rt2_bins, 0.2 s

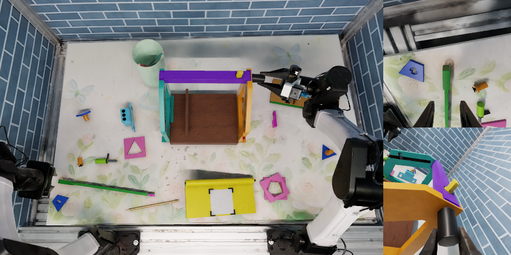R 479 -184 205, 22 97 0, 74 -17 64, 25. L 194 477 92, 1 1 -100, 99 -15 1, 33. Camera 154 18 868, 26 2 -97, -1 -100 -2

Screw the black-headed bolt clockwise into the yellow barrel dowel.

0 129 129 131 137 171 129 215 128 128 128 128 128 128 167
